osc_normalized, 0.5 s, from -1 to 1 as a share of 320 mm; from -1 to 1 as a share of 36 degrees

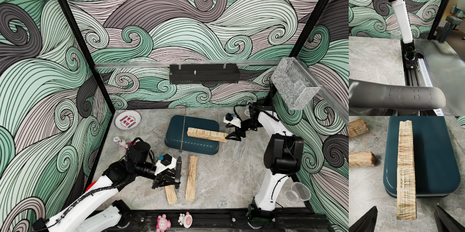R 400 -239 154, 15 69 -71, 98 -22 -1, 81. L 97 44 264, -16 -93 -32, -98 12 16, 27. Camera -141 35 897, 67 3 -74, 1 -100 -3

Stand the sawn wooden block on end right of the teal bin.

[0.007, 0.042, -0.079, -0.002, -0.001, 0.003, -0.73, 0.000, 0.000, 0.000, 0.000, 0.000, 0.000, 1.00]
